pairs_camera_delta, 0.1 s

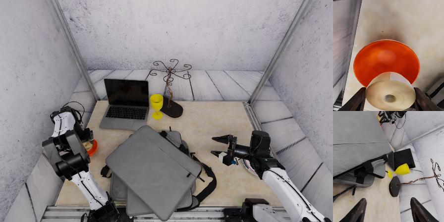R 219 158 743, -88 -14 46, 2 -97 -26, 61. L -435 181 875, 0 67 74, 92 -29 27, 64. Camera 876, 1 -66 -75

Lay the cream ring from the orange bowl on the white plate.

R: position x=+2 y=-23 z=+1 rotation rx=-5.2 ry=-6.4 rz=+3.6 grip=+7 | L: position x=+22 y=-33 z=-42 rotation rx=+7.7 ry=+4.7 rz=+4.7 grip=-11
